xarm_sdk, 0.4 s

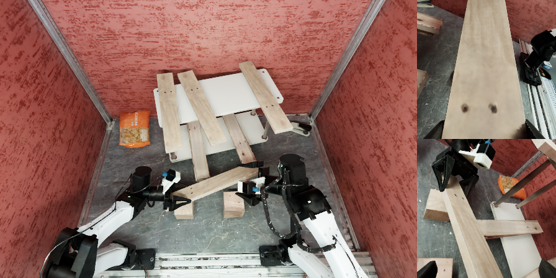R 202 -121 301, 36 83 -42, 83 -7 56, 92. L 207 72 164, 4 -96 -26, -92 -13 36, 65. Camera -99 -18 1005, 56 0 -83, -3 -100 -2
right.set_servo_cartesian([202.0, -121.3, 300.5, 127.0, -45.5, 128.2])
right.set_gripper_position(838)
left.set_servo_cartesian([206.8, 72.0, 164.1, 126.5, -63.6, -31.4])
left.set_gripper_position(594)

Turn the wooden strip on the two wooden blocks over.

right.set_servo_cartesian([195.2, -127.3, 251.1, 160.1, -55.4, 105.6])
right.set_gripper_position(850)
left.set_servo_cartesian([188.3, 87.8, 142.9, 169.1, -66.3, -79.6])
left.set_gripper_position(427)
